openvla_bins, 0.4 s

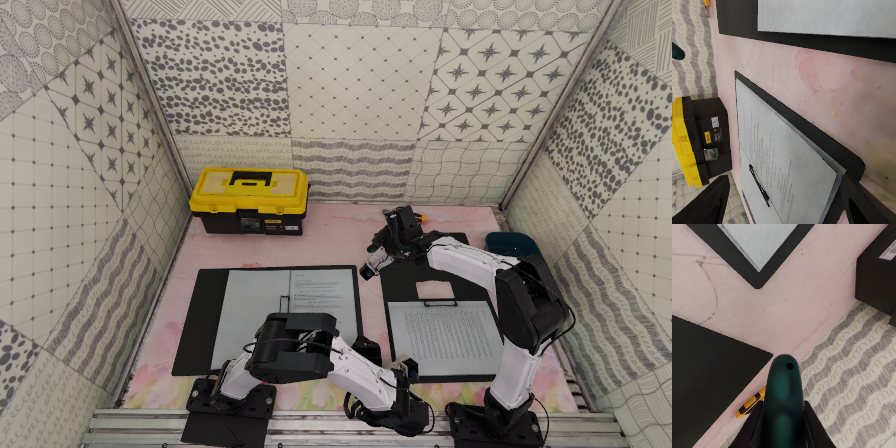R 126 62 982, -29 3 96, -66 -73 -18, 26. L 66 325 841, -8 -25 97, 10 96 25, 81. Camera 902, 3 -67 -75

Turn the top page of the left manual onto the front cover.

128 128 128 128 128 128 0 127 129 135 128 128 128 226
